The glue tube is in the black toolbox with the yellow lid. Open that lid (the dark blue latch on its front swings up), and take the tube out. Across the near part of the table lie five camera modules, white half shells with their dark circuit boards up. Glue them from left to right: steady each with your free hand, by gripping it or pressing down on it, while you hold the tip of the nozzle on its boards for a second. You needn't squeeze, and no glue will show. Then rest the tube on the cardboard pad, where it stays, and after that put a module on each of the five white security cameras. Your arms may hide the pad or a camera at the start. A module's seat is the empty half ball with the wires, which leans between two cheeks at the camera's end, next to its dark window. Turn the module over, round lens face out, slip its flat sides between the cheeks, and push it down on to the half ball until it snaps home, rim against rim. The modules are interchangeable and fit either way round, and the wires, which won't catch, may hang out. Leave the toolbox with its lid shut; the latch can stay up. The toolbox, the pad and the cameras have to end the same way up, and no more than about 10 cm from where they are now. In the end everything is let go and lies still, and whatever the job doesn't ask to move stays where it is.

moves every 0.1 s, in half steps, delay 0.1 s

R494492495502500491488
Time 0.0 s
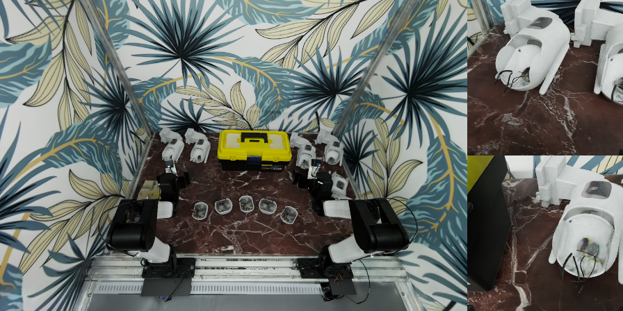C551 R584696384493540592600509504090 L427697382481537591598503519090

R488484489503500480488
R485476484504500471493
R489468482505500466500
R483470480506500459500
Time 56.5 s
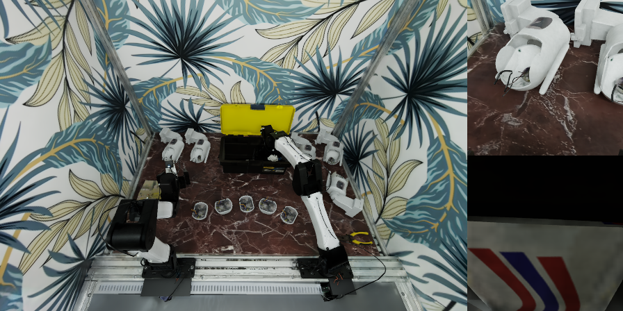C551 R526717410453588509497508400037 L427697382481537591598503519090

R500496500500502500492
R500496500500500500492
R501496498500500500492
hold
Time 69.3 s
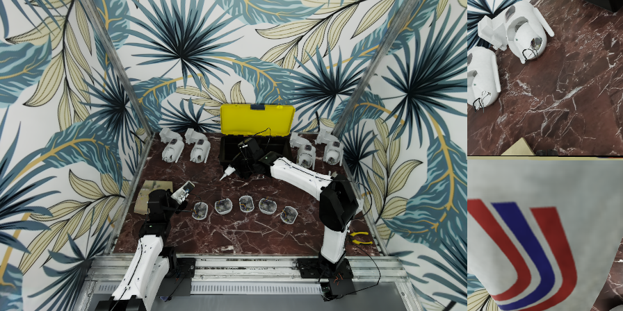C551 R495682376443572540560569460034 L442691354515548587569558456000

R444472475551462498490 L534534438481542536500
R444468475553462499490 L534532438481542536500
R445466474553462499490 L533528440482540537500
R443466473553462499490 L533520440486540535500
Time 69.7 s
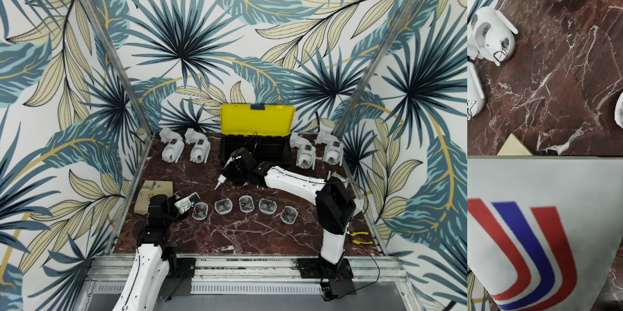C551 R487686369439568539569571485034 L446695345520556580549565442000

R442466471552462501490 L529520442486538535500
R442468471552462501490 L520524443486534535500
R443476470550462500490 L520526443487534538500
R443482470548462499490 L523522445489534534500
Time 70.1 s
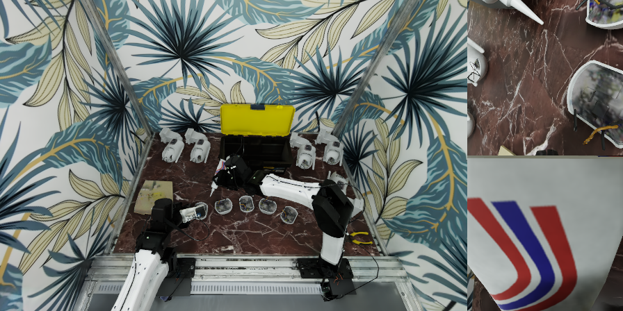C551 R478686363433563539571569512034 L451698337526564573525568431000

R441488469547462498490 L529518447492536531500
R458492483537472500490 L515510464494522521500
R462498484534474498490 L502506481495510514500
R466498485531476498490 L490500493497500508500
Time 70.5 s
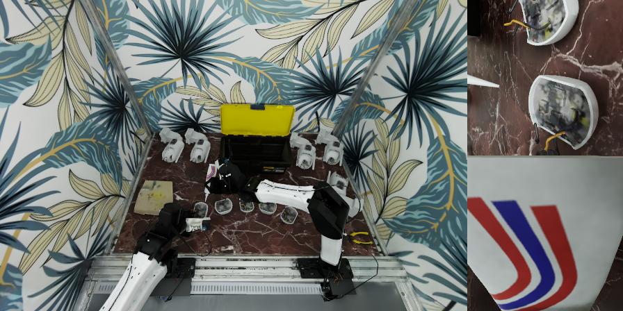C551 R471685357428559537569563535034 L457701330530570565503567426000

R463496482531476498490 L492498497498500506500
R471494486526482502490 L495496496
R473492490522484504490 L497494498
R478490493519488504490 L497494498
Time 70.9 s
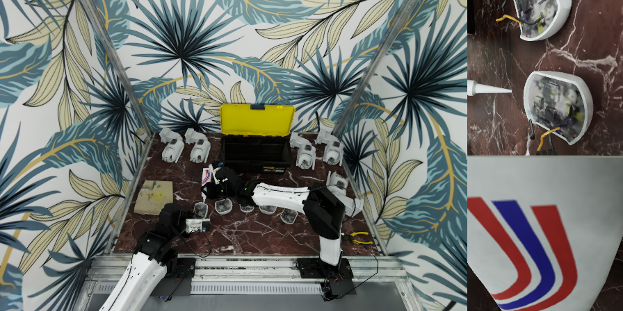C551 R467687353426558534567557548034 L456702330529571564501567425000

R478494493518488503490 L498494499
R477496490515488504490 L498496499
R477494490515488504490
R477490490516490505490
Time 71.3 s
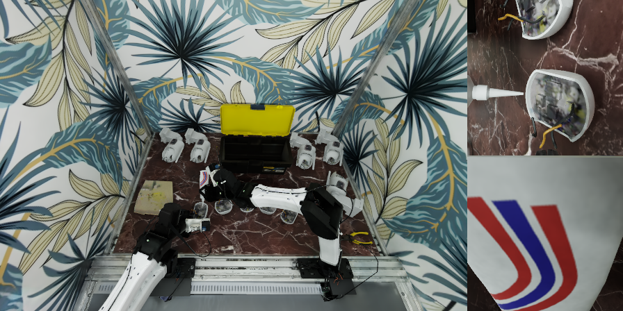C551 R465689352425558533565554554034 L456701330528571564501567425000

R476486492515490506490
R481484496512492507490
R486484502511494508490
R488482506510496507490
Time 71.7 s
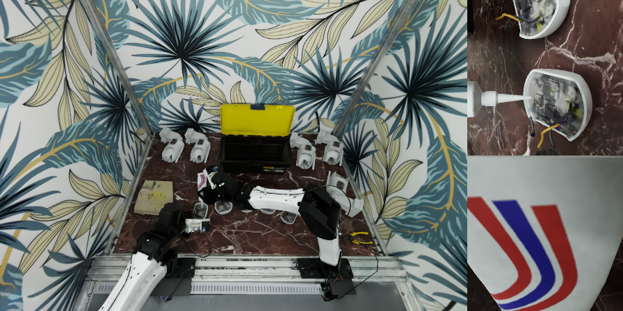C551 R463690350425558532564551557034 L456701329528572564500566425000

R488480506508496509490
R489482504508498509490
R489482504508498509490
R490484503507498508490
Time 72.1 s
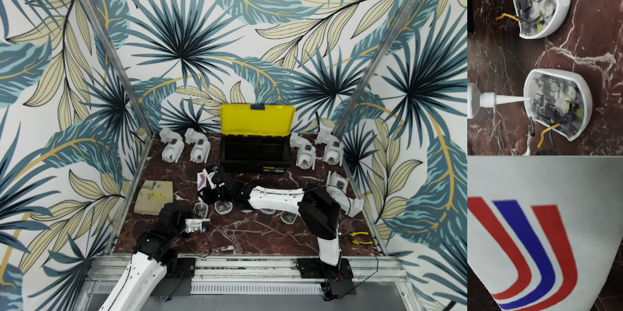C551 R463689350424556533563551559034 L456701329528572564500566425000

R494492501505498504490
hold
hold
R501504498
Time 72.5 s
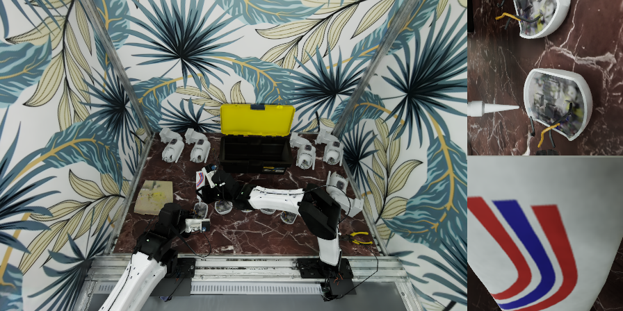C551 R462687351422553534561551561034 L456701329528572564500566425000

R502504497
R502504497
R502506497
R501504498
hold
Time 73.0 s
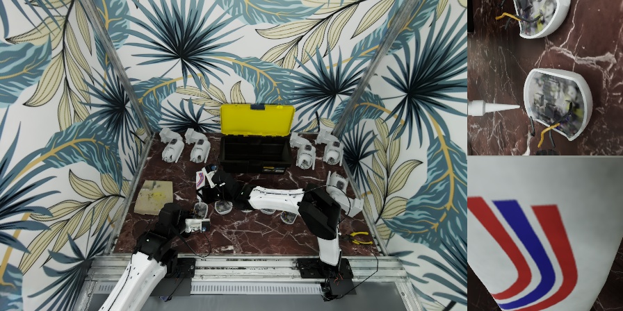C551 R462687351422553534561551561034 L456701329528572564500566425000

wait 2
R500500497 L504504518504498498500
R500500497499500502490 L508512536508498496500
R500508497 L513528540505498496500
R501518498 L515542534501500498500
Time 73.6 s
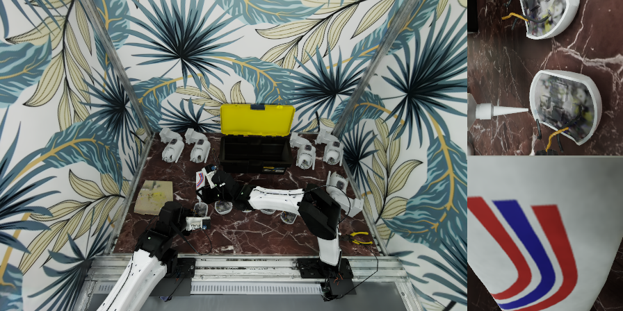C551 R462687351422553533561551561034 L456702332528571565501567426000

R500514500 L514532521
R497516500 L511526516
R496514502 L507526510
R495508504 L505526504
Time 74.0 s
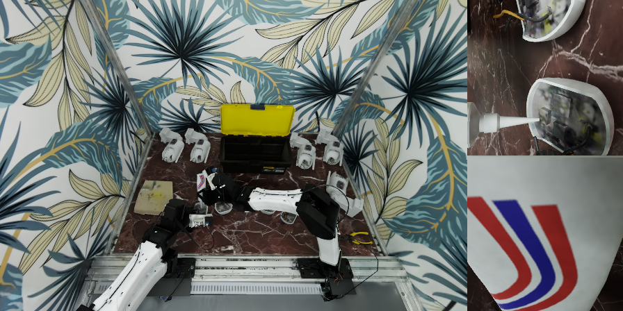C551 R462691350423555533562550560034 L457706336528571564501567426000

R495510504 L503528500
R495508504 L501524498
R496510505 L501530496497500500500
R498512503 L499534492
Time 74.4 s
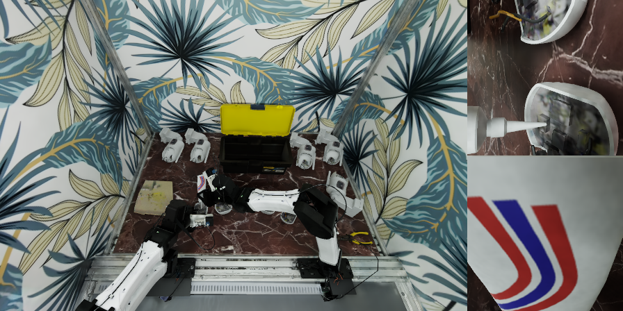C551 R462693350423555533562550560034 L458708337528570565502568427000

R498510503 L499530492
R498510503 L499526492
R498510503500502503490 L500524490
R498514503 L498524489
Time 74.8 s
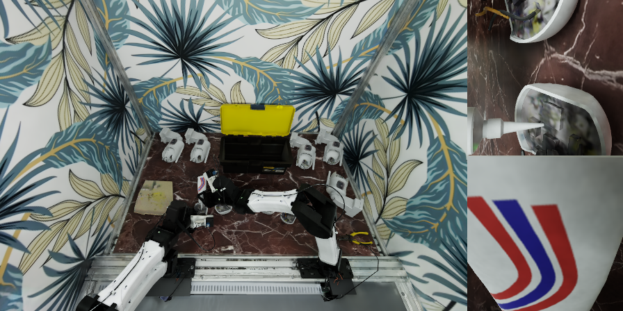C551 R462695350423554533561551561034 L458710337528571565501567426000

R500514503 L498524489
R502514501 L498520489
R502514501 L500516490
R502514501 L500516490
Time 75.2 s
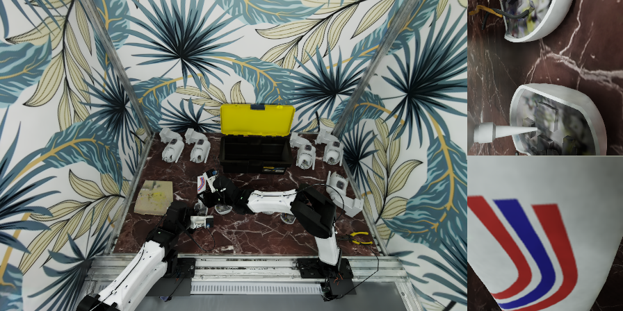C551 R462695350422553533561551561034 L458711336528571565501567426000

R502514501 L500516490
R503514500 L500516490
R503512500 L500512493
R503512500 L501506496
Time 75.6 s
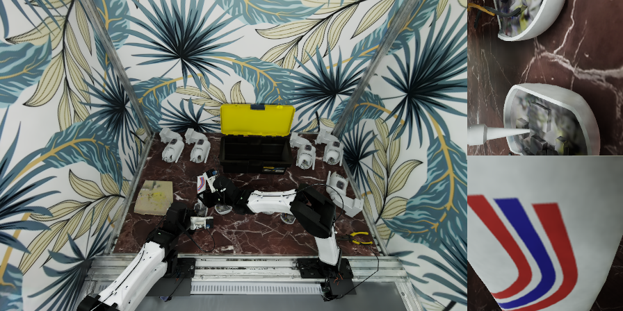C551 R462695350422552534560551561034 L458712336528571565501567426000

R503512500 L501506496
R504512498 L498506496
R504512498 L498506496
R504512498 L498506496
R504510498 L501506496
R504510498 L501506496
R504510498 L498506496
R504510498 L498506496
R504510498 L498506496
R504510498 L501506496
R504510498 L501506496
R504510498 L498506496
R504510498 L498506496
R504510498 L498506496
R504508498 L501506496
R504508498 L501506496
R504508498 L498506496
R504508498 L498506496
R504508498 L498506496
R504508498 L501506496
R503506500 L501506496
R503506500 L498506496
R503506500 L498506496
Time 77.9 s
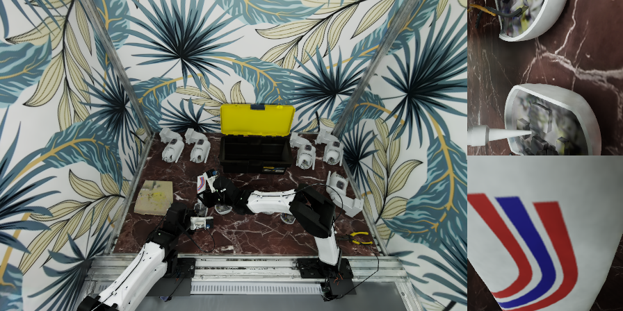C551 R462695350421552534560552561034 L458712336528571565501568426000

R508474499 L499484492494498501500
R514442498 L500464487493498502500
R516416499 L499442492493496502500
R518392503502500501490 L496424502496494502500
R523382510507500508490 L504416515503494500500
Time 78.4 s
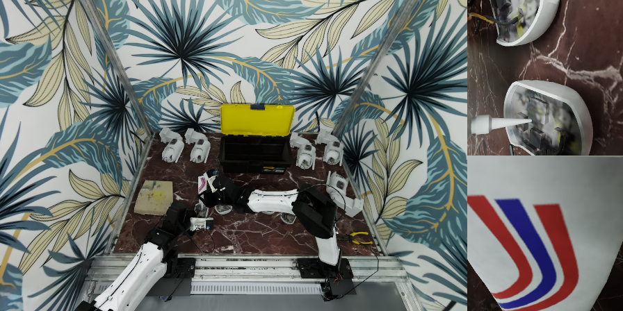C551 R464695349425558532563550559034 L458709334528573562500564423000

R522368517513502520490 L513416520508494499500
R535370526516504525490 L530436517507500498500
R545370534520508530490 L542450517506504499500
R547374538522508531490 L553462519506506499500
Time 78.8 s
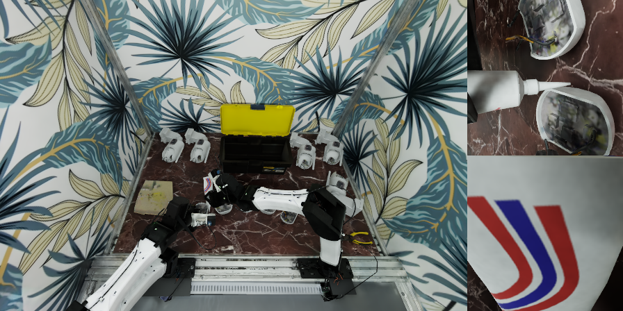C551 R472695348431566530569547556034 L462701334530573561498564423000

R543372540525508534490 L563464522507508498500
R537372540525506536490 L568458533512506494500
R528372539527504538490 L567452540517504490500
R510370537528502539490 L553448542518498489500
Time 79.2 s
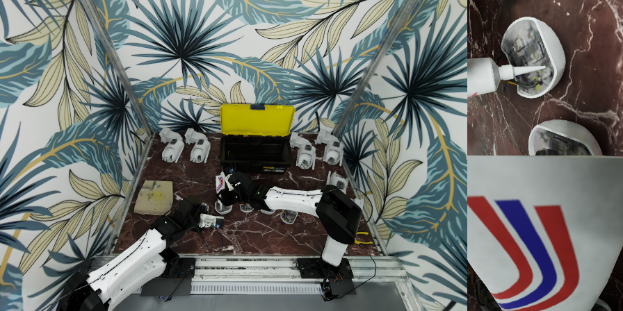C551 R485696350434568533573545552034 L471702333533578554488560421000

R494380535527500538490 L540456537518496489500
R486390532528500536490 L529466532514494491500
R486396532526500535490 L525470526514494491500
R489402532526500532490 L522476524512496494500
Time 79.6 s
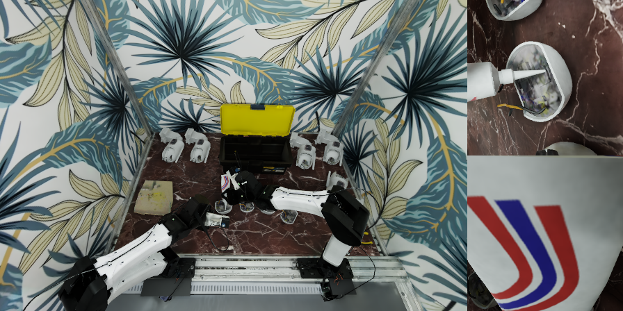C551 R489696351433566533572547551034 L476703334534577554486561422000

R490406533524502528490 L519476522510496493500
R492412534522502527490 L514480521509496494500
R495416534522504524490 L516482519509496494500
R498420533523504522490 L515484516508496496500
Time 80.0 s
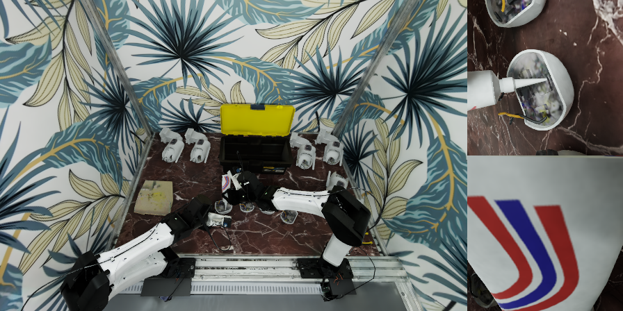C551 R489696351431565533570549552034 L478703334535577554486561422000

R501424536522504521490 L515486516508496496500
R499424534523506520490 L511484516508494496500
R499424534523506520490 L508482519509494494500
R499424534524506518490 L507480518509494494500
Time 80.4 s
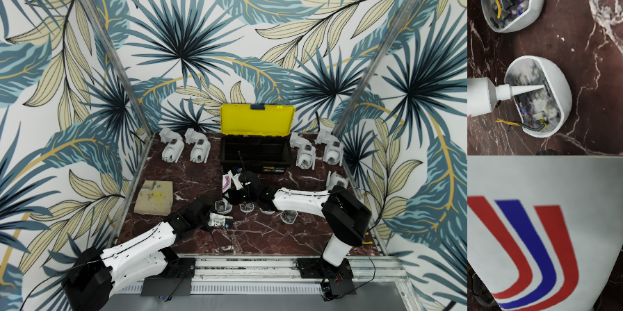C551 R490696351430563532569550552034 L479704334535577553485561422000

R499424534522506517490 L505482516508494496500
R498424536522506517490 L505482516508494496500
R498424536522506517490 L505482516508496496500
R496426532520506517490 L505482514506496495500
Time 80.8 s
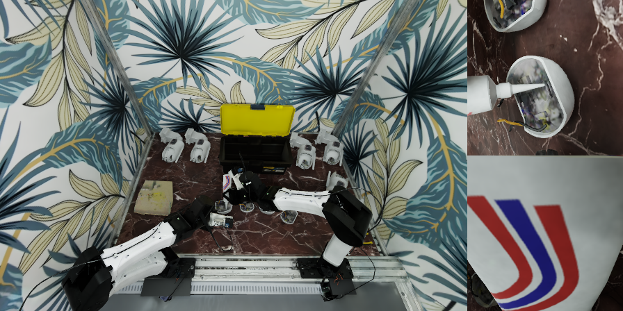C551 R491696352430563534570549553034 L479704335535576555486562423000

R486430519517502518490 L504484511505498496500
R477440508514498518490 L503486510
R476456505509498514490 L502488507
R481472506506498512490 L504490505
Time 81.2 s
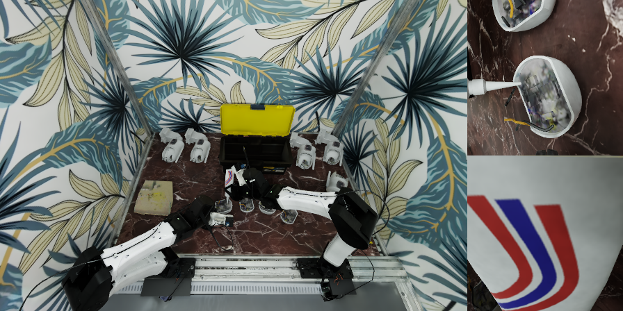C551 R492690356429558540569548554034 L479703336535575556488563423000

R485480504504498508490 L505490504
R487484500502498507490 L503492502
R491490498 L500496503
R492492497
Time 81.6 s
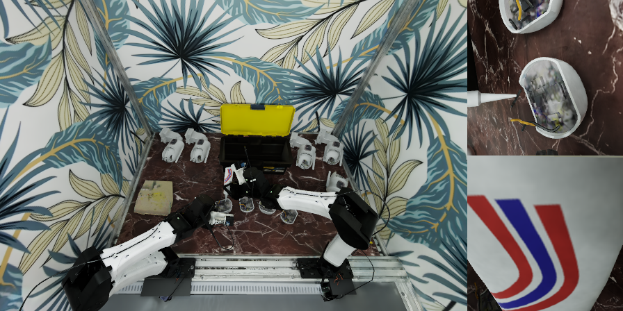C551 R491687357427555541568549555034 L480702336535574557488564424000

R494496498
R497498498
hold
R501504498
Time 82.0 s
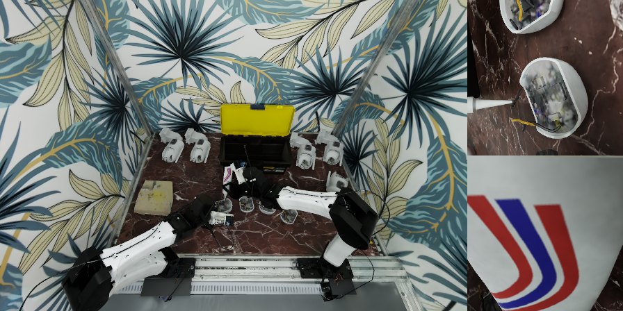C551 R490686357427554541567549555034 L480702336535574557488564424000

R500504497
R501504498
R501504498
hold
R501504498
R501504498
R498504496 L514506515502500497500
R495506494 L526512532505502494500
R496516495 L528526536504500495500
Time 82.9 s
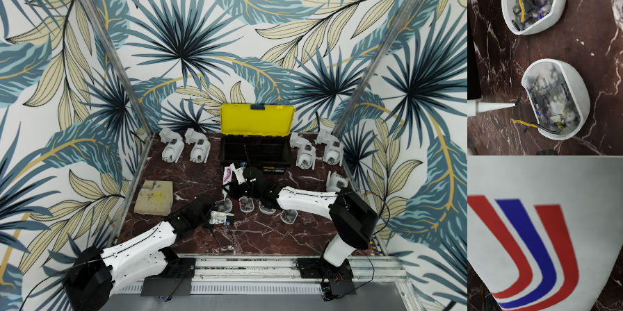C551 R490686356426554541567550555034 L481702337536573557489565425000

R498524499 L524530535
R503524502 L516520522
R503536502 L509520514502500497500
R507550500 L504528505
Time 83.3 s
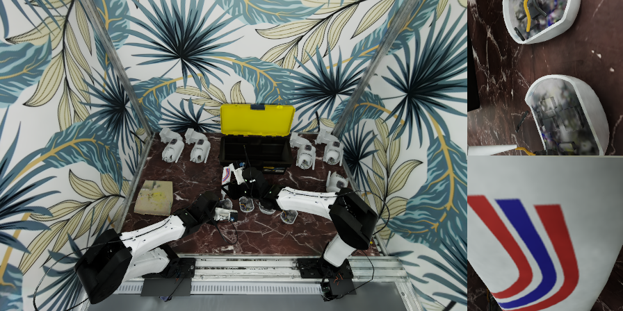C551 R488685356425552541565550556034 L484706342537573558489565425000

R508552499496502495490 L497532500
R510554497495502494490 L494534495
R508550499496502495490 L492530494
R507550500496502495490 L493534492
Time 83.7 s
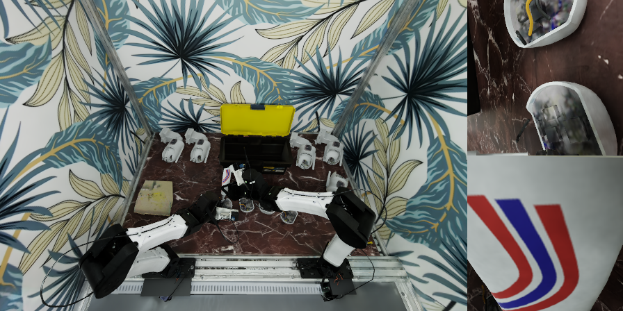C551 R488688356425552541565551556034 L485708344537572559490566426000

R508554499498502493490 L490538490495500504500
R510550500498502493490 L492532491495500504500
R511548498496502492490 L490528490495500504500
R511548498496502492490 L490528487495500504500
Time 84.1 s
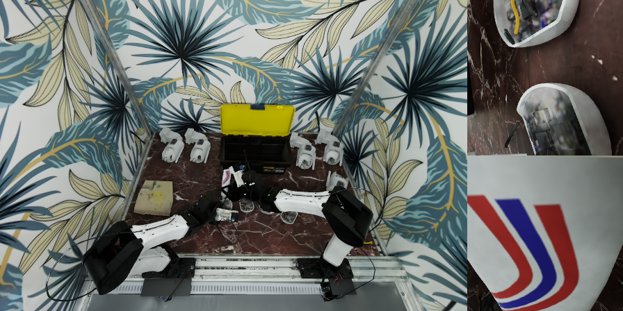C551 R488690356425552541565551556034 L485710343537572559490566426000

R511548498496502492490 L488530486494500505500
R512546497496502492490 L488528486494500505500
R512542497496502492490 L488524489494500505500
R511538498495502494490 L488522489496500505500
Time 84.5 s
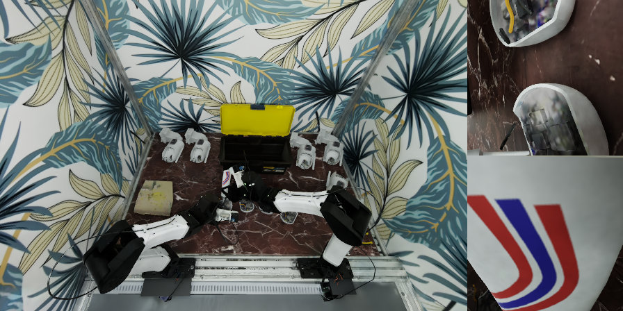C551 R488692356425552541566551556034 L485711343537572558490566425000

R510536497496502495490 L488522489496500505500
R511536498496502495490 L488522489495500504500
R511534498498502493490 L492518491495500504500
R507520500 L496512495
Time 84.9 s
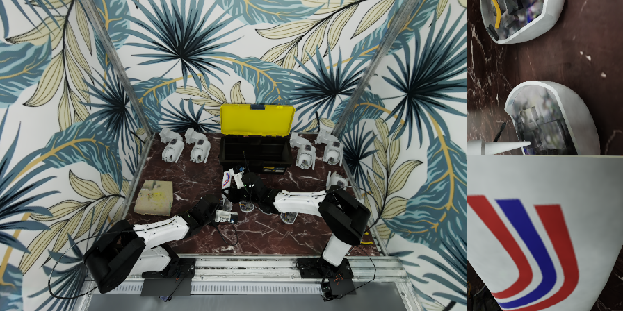C551 R489694355426553540566550556034 L484712342537573558489565425000

R504510501 L496508495
R504510501 L496508495
R504510501 L496508495
R504508501 L496508495
R504510501 L496508495
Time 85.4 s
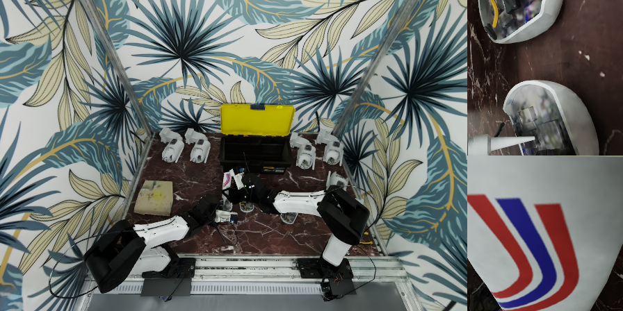C551 R489695355426553540566550556034 L484713342537573558489565425000

R504508501 L496508495
R504508501 L496508495
R504508501 L496508495
R504508501 L496508495
R504508501 L496508495
R504508501 L496508495
R504508501 L496508495
R504508501 L496508495
R503508500 L496508495
R503508500 L496508495
R503506500 L495508496
R506506499 L496508495
R506506499 L496508495
R504506498 L496508495
R502506497 L496508495
R502506497 L496508495
R504506498 L496508495
R502506497 L496508495
R502506497 L496508495
R502506497 L496508495
R502506497 L496508495
R502506497 L496508495
R502506497 L496508495
R508474496 L494484491
R512444494497498498490 L492462487495500504500
R515422496498498499490 L494440488
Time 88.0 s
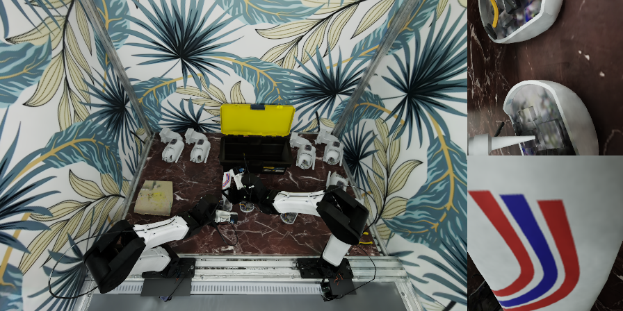C551 R489695355427554541567549556034 L484712342536573557489565424000

R514400501501500506490 L503420500499498502500
R516390509505502516490 L518424503501500498500
R516380515511504526490 L523436502500502500500
R526382519514508531490 L537454498500508500500
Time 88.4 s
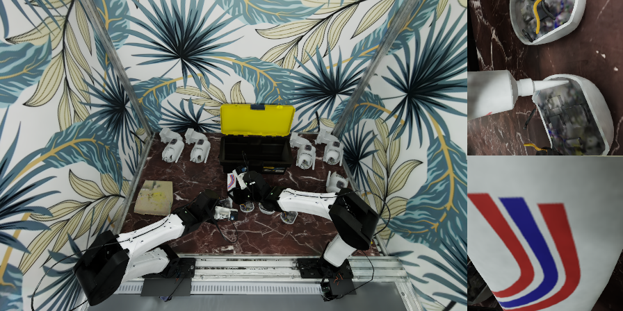C551 R496694353434565538573544552034 L485703342536574557488564424000

R534392518514508531490 L548460499503512500500
R544412515513510530490 L561472498503516500500
R545420516514510528490 L567476497504518498500
R538418516517506530490 L572474504506516495500
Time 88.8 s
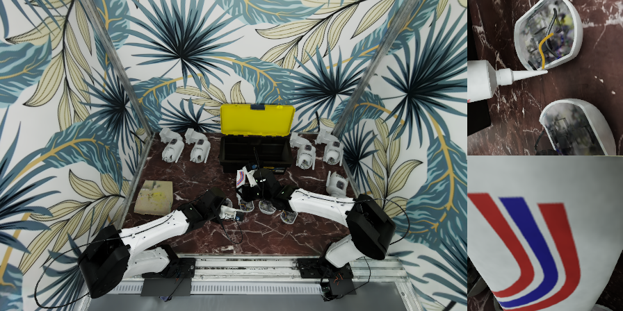C551 R507691354437565543577544547034 L492701341539576552481562424000

R528414519519504532490 L573468509509514492500
R508410519519500534490 L562464514510510490500
R495420516518498533490 L549468512510508490500
R485428514516496532490 L537476508509506492500
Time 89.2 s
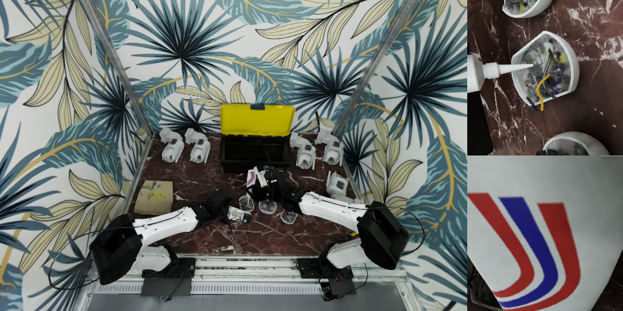C551 R517692355440565547580543542034 L499701340542576549476562425000

R484432515517496530490 L531482506506504495500
R478426519519496532490 L529486504506504495500
R476422522520496533490 L526484505506502495500
R473418522519496534490 L527480508506502495500
